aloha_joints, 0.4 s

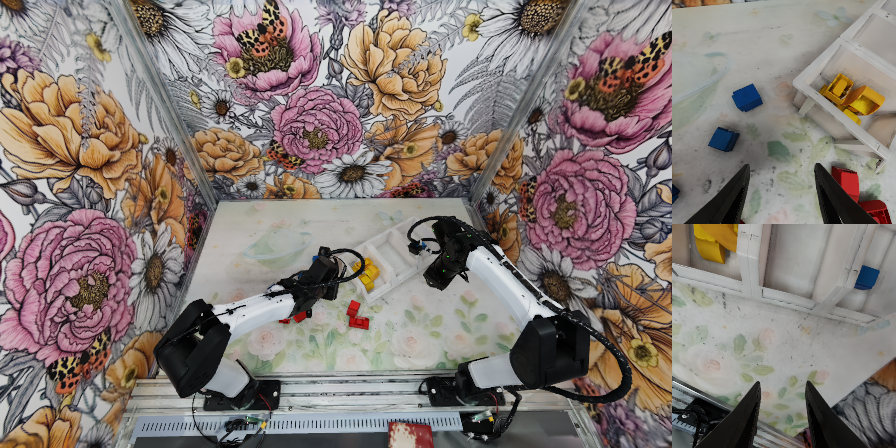R joints 11 82 69 -66 0 -34, 276 -252 140, 18 2 -98, 70 -71 11, 44. L joints -43 84 46 -12 -15 -23, 302 79 91, 63 -23 -74, -28 -96 6, 62. Camera -136 54 887, 65 -1 -76, -2 -100 0
[-0.756, 1.474, 0.809, -0.215, -0.260, -0.396, 0.66, 0.198, 1.439, 1.198, -1.146, 0.009, -0.596, 0.47]

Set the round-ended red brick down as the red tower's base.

[-0.965, 1.785, 1.201, -0.619, -0.220, -0.516, 0.56, 0.189, 1.420, 1.195, -1.162, 0.026, -0.534, 0.47]
